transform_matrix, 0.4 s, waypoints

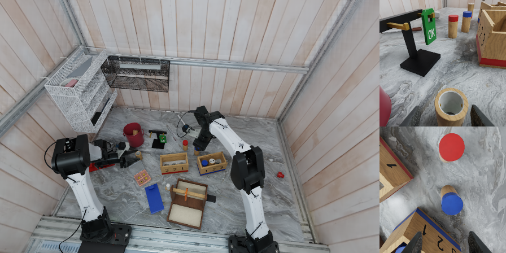R 413 -62 113, 12 16 -98, 91 -40 5, 49. L 370 275 36, 41 -88 -25, -91 -42 -1, 54. Camera -106 -41 880, 64 4 -77, 9 -100 2
right matrix: 0.387 0.914 0.122 0.413 0.901 -0.403 0.159 -0.062 0.195 0.048 -0.980 0.113; gripper: 0.049
left matrix: 0.099 -0.906 0.412 0.370 -0.227 -0.423 -0.877 0.275 0.969 -0.007 -0.248 0.036; gripper: 0.054

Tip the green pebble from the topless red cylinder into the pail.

right matrix: 0.543 0.827 0.147 0.429 0.799 -0.562 0.212 -0.056 0.258 0.003 -0.966 0.110; gripper: 0.050
left matrix: 0.096 -0.906 0.412 0.371 -0.228 -0.423 -0.877 0.275 0.969 -0.009 -0.248 0.036
